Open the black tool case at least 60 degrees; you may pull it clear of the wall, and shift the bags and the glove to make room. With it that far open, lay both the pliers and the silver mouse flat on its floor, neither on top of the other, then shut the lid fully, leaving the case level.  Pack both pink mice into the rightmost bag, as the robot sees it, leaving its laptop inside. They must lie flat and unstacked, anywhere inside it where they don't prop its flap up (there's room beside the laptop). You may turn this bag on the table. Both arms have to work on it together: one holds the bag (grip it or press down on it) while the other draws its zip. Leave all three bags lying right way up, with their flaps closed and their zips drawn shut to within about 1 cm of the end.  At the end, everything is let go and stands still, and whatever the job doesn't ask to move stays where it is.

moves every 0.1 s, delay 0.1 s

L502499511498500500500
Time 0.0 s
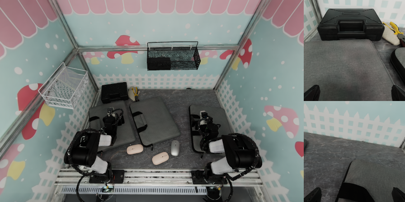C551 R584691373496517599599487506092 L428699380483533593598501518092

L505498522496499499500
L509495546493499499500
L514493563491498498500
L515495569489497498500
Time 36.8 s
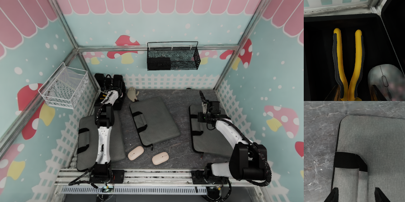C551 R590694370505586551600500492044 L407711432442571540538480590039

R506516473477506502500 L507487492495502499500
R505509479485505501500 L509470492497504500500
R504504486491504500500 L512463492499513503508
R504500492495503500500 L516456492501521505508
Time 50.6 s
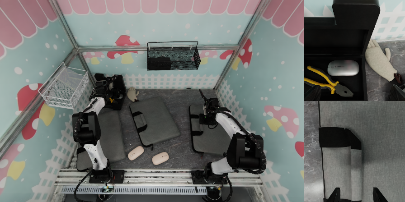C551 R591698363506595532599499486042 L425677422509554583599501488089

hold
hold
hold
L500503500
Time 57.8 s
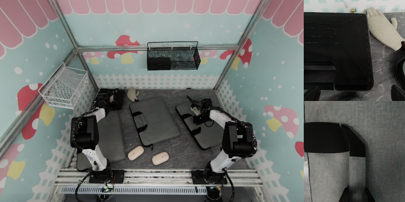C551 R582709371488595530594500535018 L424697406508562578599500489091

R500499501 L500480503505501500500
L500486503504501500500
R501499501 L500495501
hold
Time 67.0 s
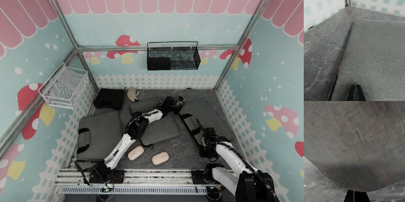C551 R584719312503600504598497482008 L560709407579539547549505413000

R483498513502528501500 L493533492491500507500
R484498516502528501500 L493533491491500507500
R485498518503527501500 L493533492491500507500
R486498521504527500500 L493533492492500507500
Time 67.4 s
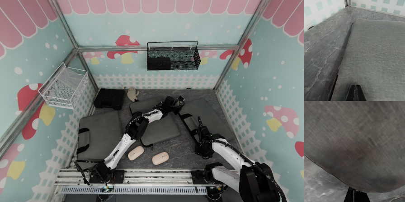C551 R578719314504600501591497458008 L560709407579539547549504413000

R487499524506527499500 L493533491492500507500
R487499529507530498500 L493533491492500507500
R488499533508532497500 L493533492491500508500
R488498537509533496500 L493533492491500508500
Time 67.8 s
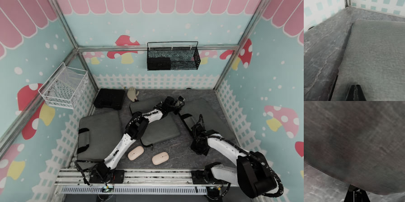C551 R574719318506600500580496441008 L560709407579538547549505413000

R489498539510533495500 L493533492491500508500
R490498539509531494500 L493533491491500508500
R490498540509528494500 L493533491491500508500
R490498539508525495500 L493533491491500508500
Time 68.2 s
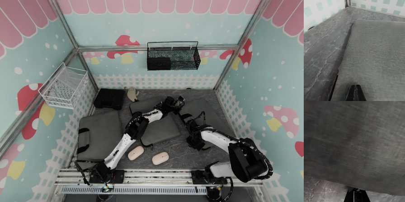C551 R570719328512599501558494419008 L560709407579538547549505413000

R490497539508523496500 L493533492491500508500
R490497539507519497500 L493533491491500508500
R489497539506517497500 L493533491491500508500
R489497538505512498500 L493533491491500508500
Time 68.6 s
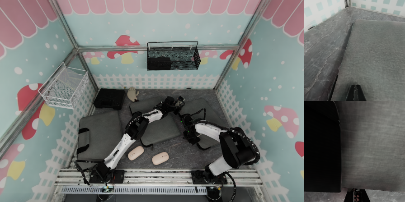C551 R566719338515599501543495410008 L560709407579538547549505413000

R489497538504509498500 L493533491491500508500
R488496538504506498500 L493533491491500508500
R488496539505504499500 L493533492491500508500
R488496537505503499500 L493533491491500508500
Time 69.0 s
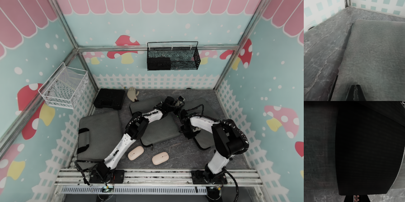C551 R563719345516599499537493407008 L560709407579538547549505413000

R489496536505502499500 L493533492491500508500
R490496532505502500500 L493533491491500508500
R492496528506502500500 L493533491491500508500
R494497521506501500500 L493533491491500508500
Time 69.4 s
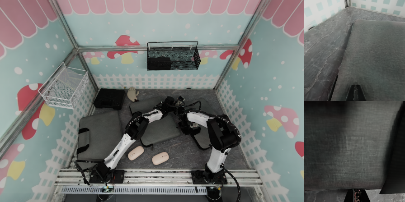C551 R561719352517599499536492407008 L560709407580538547549505413000

R495497518506501500500 L493533491491500508500
R496497517506501500500 L493533491491500508500
R496497517506501500500 L493533491491500508500
R496497517506501500500 L493533491491500508500
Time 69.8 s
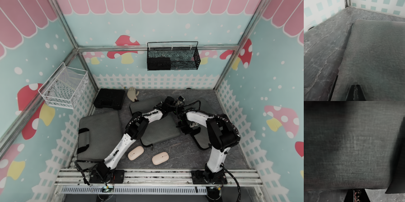C551 R561719353517599499536492407008 L560709407580538547549505413000

R497497516506501500500 L493533491491500508500
R498497514505501500500 L491525491491500508500
R498497511505501500500 L490516491491500508500
R499497509504501500500 L484490490491499508500
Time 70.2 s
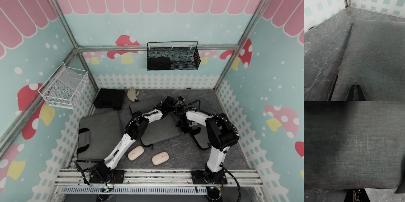C551 R560719355517599500535494407008 L560709407580538547549505413000

R500497507503500500500 L478465489491499508500
R501497505 L462453483491497508500
R501498503 L453440482495496505500
R501498501 L444435479500495500500
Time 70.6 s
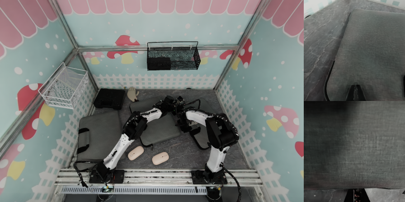C551 R559719357516599503535497406008 L554709402575550543550500413000

R502499499 L441430481505495496500
R503500494 L450420472511496492500
R503500491496500499500 L464408464516498489500
R502500491496500499500 L479405448519500487500
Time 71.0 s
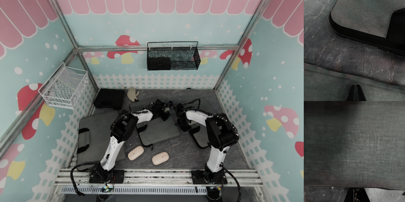C551 R559719359516599507535501406008 L531712387565566537555493417000

R502500492497500499500 L491407437520502487500
R502500492497500499500 L511414426519506487500
R503500492497500499500 L525421422517508487500
R503500493497500499500 L538428424515509487500
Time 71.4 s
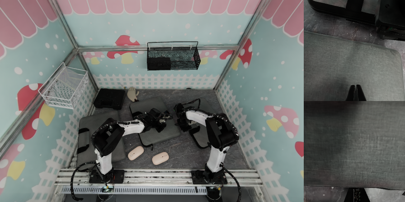C551 R559719359516599507535501406008 L524705359566567534550496413000

R502500493497500499500 L544436424513509487500
R502500493 L555443437511507487500
R501500495 L563449449509506488500
R501500496 L573452479508502487500
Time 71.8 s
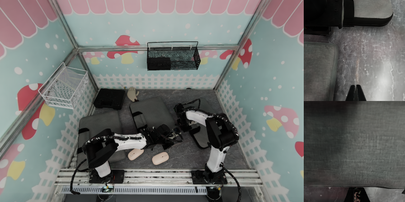C551 R559719358516598505535499406008 L535702328569568525534499406000

R501500496 L583453504507500485500
R501500497 L572452518507498484500
R501500498 L556449521507497484500
L537444516507498484500
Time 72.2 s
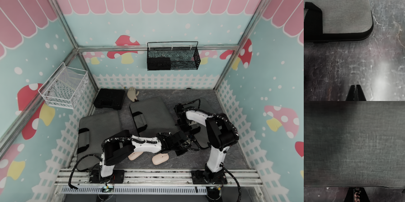C551 R560719357517598504535498406008 L556706323569569522530501405000

L527440513507498483500
L522440511506498483500
L521441510506499484500
L521441510506499484500
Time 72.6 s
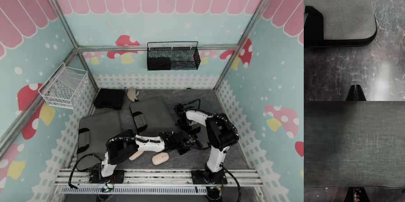C551 R560719357517598504535498406008 L557706324569569523531501405000

L521441510507499483500
L519445509506499484500
L513455507505499487500
L509463505504499490500
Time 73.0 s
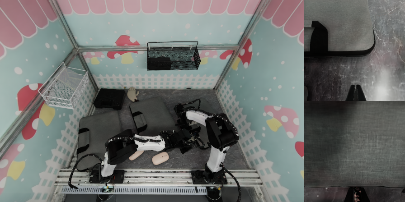C551 R560719357517598504535498406008 L561699326573564525532501405000

L506475503503500493500
L502490501501500497500
L499502500
L498507500
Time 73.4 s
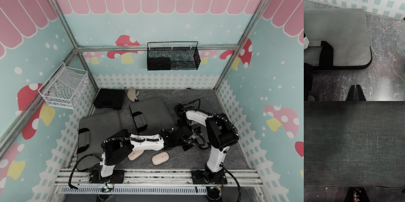C551 R560719357517598504535498406008 L563690327578556527532502405000

L498507499
L499507499
L499507499
L498507499
L499506499
L499506499
L498506499
L498506499
L506512504
L512518508
L526529516500499501500
L537535522500498500500
L542531525
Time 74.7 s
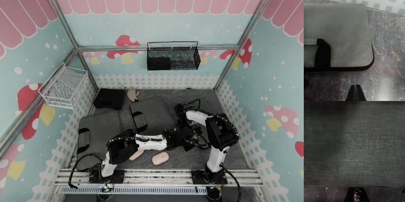C551 R560719357517598504535498406008 L567697328576559527532502405000

L541524525501498498500
L533518519501499497500
L525517514501499497500
L514524509
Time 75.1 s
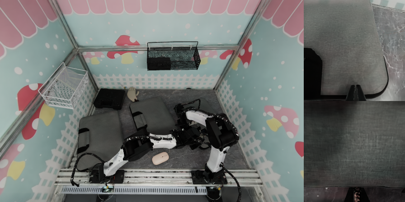C551 R560719357517598504535498406008 L579707334576559528533502406000

L509529507
L506529506
L503536505
L499536503499499503500
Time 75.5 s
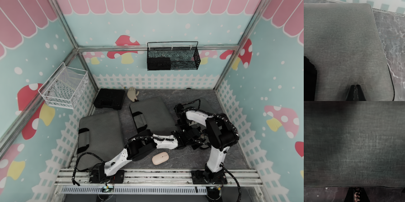C551 R560719357517598504535498406008 L584709335579553529533502406000

L495536502498499506500
L491536501497499508500
L490536500497499509500
L490536500497499509500
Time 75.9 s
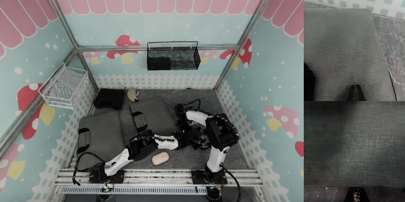C551 R560719357517598504535498406008 L585709336581550529533502406000

L490536500497499509500
L490535500497499509500
L489535499496500509500
L488534499496500510500
L487533498496499510500
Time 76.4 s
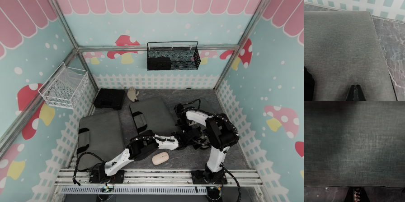C551 R560719357517598504535498406008 L586709336582548530533502406000

R497500506 L487533498496499510500
R495500513500502500500 L487533498496499510500
R491499521 L486534498496500510500
R488499530 L487532498496500510500
R485499537503501501500 L487532498496500510500
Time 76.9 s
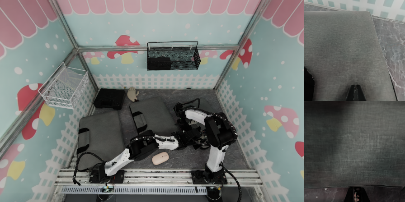C551 R560718358519598500535493406008 L586709336582548530533502406000

R483499542505501502500 L487533497496500510500
R482498544506500503500 L488533495496500510500
R480498546507500503500 L488533494496500510500
R479498547508500503500 L489533493496500510500
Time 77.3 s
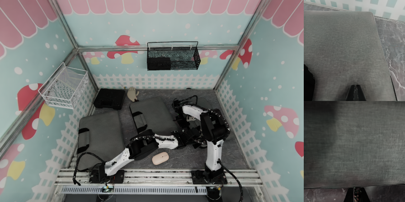C551 R558718365520598496533489406009 L586709338582548531535502406000

R478498548508500503500 L489532491496501510500
R479498546508499503500 L489532491496501510500
R479498544508499504500 L489532491496501510500
R482498535509499504500 L489532491496501510500
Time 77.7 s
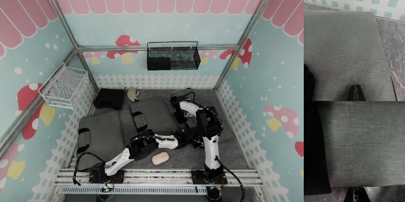C551 R555718374520598495533489406009 L586709339582548531535502406000

R485499528509499504500 L489532490496501510500
R487499522508499504500 L489532491496501510500
R487499522508499504500 L489532491496501510500
R489499517508499504500 L489532491496501510500
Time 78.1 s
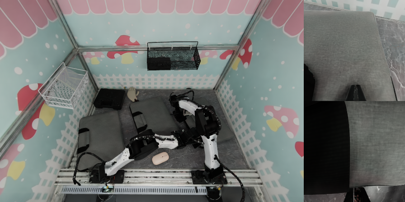C551 R554718375520598496533489406009 L586709339582548531535502406000

R491499512508499504500 L490532490496501510500
R493499507508499503500 L489532490496501510500
R495499501507499503500 L489532491496501510500
R495499501506499503505 L489520491496501510500
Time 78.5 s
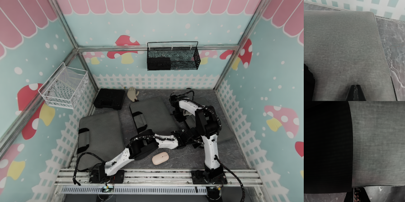C551 R554719376519598499533492406009 L586710339582548532535502406000

R495499502505499502505 L489509491496501510500
R495488502503499501500 L489500490496501510500
R498478500 L489491491496501509500
R504461498501495500500 L489492491497501509500
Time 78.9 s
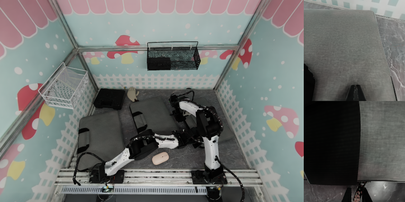C551 R553718377517598503534497406013 L586709339581550531535502406000

R508446497502490500500 L490492491497501507500
R520449494504475498515 L492492491498501505500
R530458491505462496515 L493492492498501504500
R540474489506453493516 L494492493498501504500
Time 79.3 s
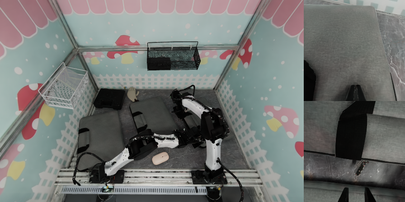C551 R554703377514598511547503412023 L585709338579554530535502406000

R542486493507449492508 L494492493498501504500
R537493499508445492508 L491482492499501503500
R531494504510443493505 L489471493
R527496505511442495500 L479454489
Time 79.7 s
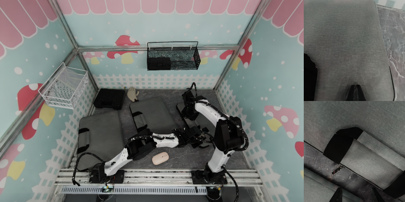C551 R568697371512597521581503442038 L581709337575559529535502406000

R525497505512441496500 L471436485502501495500
R523499506512441496500 L458429476503502493514
R520500506513440496500 L453423471504503488506
R513501506511448497500 L447428468503502493515
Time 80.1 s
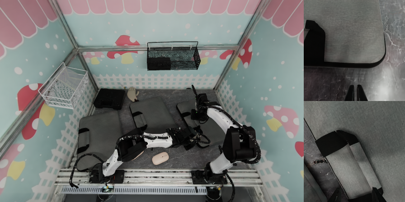C551 R579696370500595532599503490039 L564705330567570526535502406006

R507501505510457498500 L445438467500501499510
R499500506508470499500 L445451469497500508530
R495501504506481500500 L441466471493498516522
R495501504505489501500 L434478471491497523535
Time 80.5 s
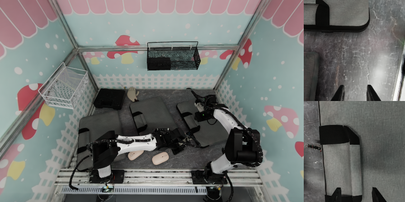C551 R583696371489593536596499530039 L539692318556580520533501406038

R496501503503494502500 L429484471490496528524
R498501502503497502500 L439495474492496524527
R498501502503499502500 L448507478493497519515
R499501502 L472514488497498508509
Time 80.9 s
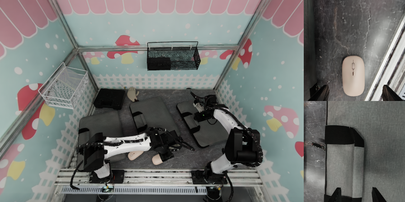C551 R582696371487592537594499534039 L515695308523597510536501407076

R499500502 L492518496
R500499502 L511505503503499492500
L524493507505499487500
L530486509505500485500
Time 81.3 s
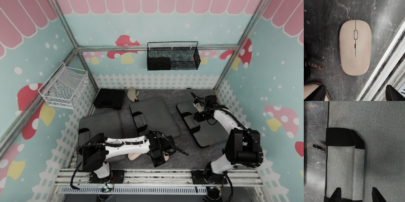C551 R582696372486591539594499534039 L505703305510599506537502407077

L529486509505500485500
L528486508505500486500
L528486508505500486500
L526486508505500487500
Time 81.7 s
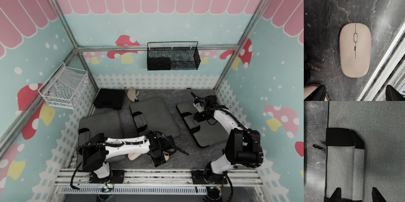C551 R582696372486591539594499534039 L506703305512599507537502407077

L523487507505500488500
L519488506504500490500
L514491505503500493500
L509495504502500496500
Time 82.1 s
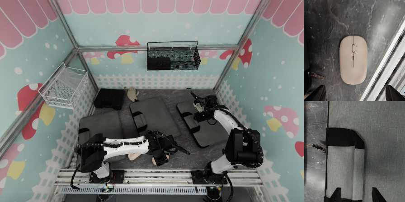C551 R582696372486591539594499534039 L511700307521597510537501407077

L505497502
L503498501
hold
hold
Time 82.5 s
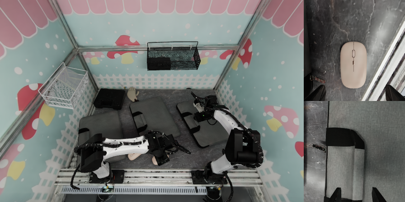C551 R582696372486591539594499534039 L513699307523597511537502407077

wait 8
R501510504499501500500 L499511501
R503519508499503500500 L499521501
R503528510499504500500 L499537502
R503535511500504500500 L496552502499499502500
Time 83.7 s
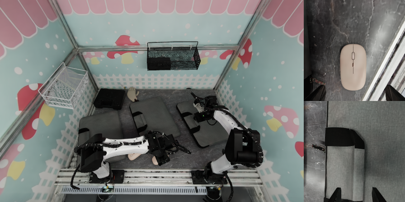C551 R582698372486591539594500533039 L513700307524596511537502407077

R503535509 L497553502
R502529509 L499545502
R502518511 L503533503
R502510511 L502527502
